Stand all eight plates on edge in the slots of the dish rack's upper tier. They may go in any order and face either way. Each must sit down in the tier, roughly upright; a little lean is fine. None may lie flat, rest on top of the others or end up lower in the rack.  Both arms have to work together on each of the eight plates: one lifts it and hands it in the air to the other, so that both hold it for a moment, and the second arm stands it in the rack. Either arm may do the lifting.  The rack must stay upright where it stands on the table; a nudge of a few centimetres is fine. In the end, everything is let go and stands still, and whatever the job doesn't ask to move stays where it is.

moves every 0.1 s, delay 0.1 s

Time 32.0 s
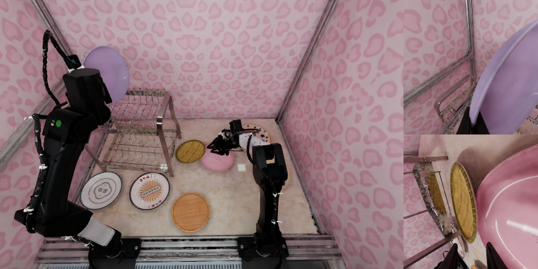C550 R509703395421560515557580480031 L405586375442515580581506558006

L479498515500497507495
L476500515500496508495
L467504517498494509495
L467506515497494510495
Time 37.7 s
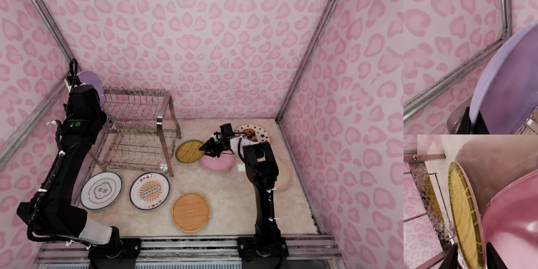C550 R498711398420557515554581480022 L374611386421515560561528574006

R501501498499500500488 L497510497496499499495
R500499498 L497510497496499500495
R500498498 L497510497496499500495
R500498498 L498509497495499500495
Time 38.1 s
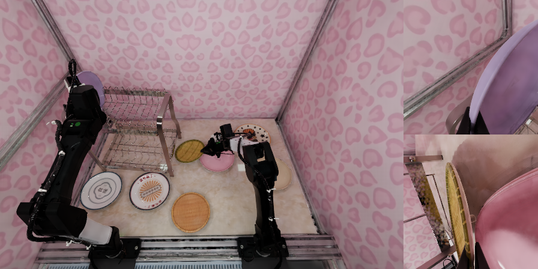C550 R498712398420558515555581479005 L374612386421515560561527574006

R500498498 L498508498495499500495
R500498498 L498508498495499501495
R500498498 L498507498495499501495
R500498499 L498507498495499501495
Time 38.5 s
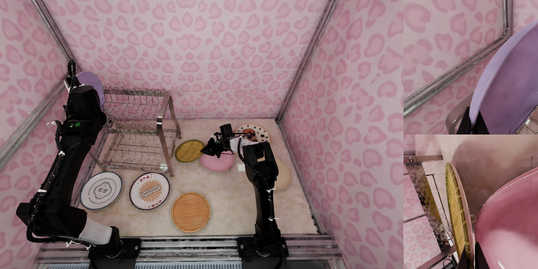C550 R498712397420558515555581479005 L374612386421516559561526574006

R500498498 L498507499495499501495
R500498499 L498506499495499501495
R500498499 L498505499496499501495
R500498499 L498505499496499501495
R500498499 L498505499496499501495
R500498499 L499505499496499501495
R500498499 L499505499497499501495
R500498500 L499504499497499501495
R500498500 L499504499497499501495
L499504499497499501495
